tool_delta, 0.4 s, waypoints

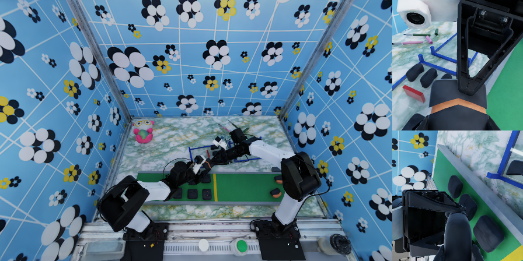R 81 752 401, -86 48 -18, 43 86 28, 24. L 40 771 384, 78 30 55, 58 -4 -81, 52. Camera 893, -1 77 63, 100 1 0

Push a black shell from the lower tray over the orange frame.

R497495503503498500488 L507502498500505502486
